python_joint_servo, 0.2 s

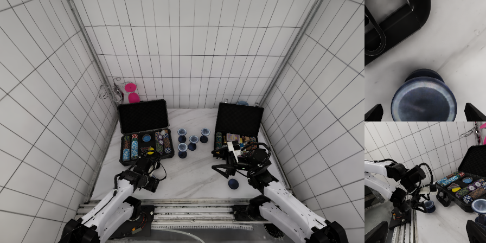R joints 19 47 20 28 -62 21, 175 -87 262, 16 99 -1, 93 -15 -34, 92. L joints -21 49 23 -48 0 0, 148 246 39, 26 -10 -96, -37 -93 0, 92. Camera -122 66 892, 64 -1 -77, -1 -100 0
right.servo_j([0.340, 0.813, 0.349, 0.481, -1.078, 0.360])
right.gripper.move(0.092)
left.servo_j([-0.360, 0.857, 0.401, -0.843, 0.005, 0.001])
left.gripper.move(0.092)

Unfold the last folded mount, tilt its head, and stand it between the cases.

left.servo_j([-0.375, 0.878, 0.397, -0.780, -0.010, -0.028])
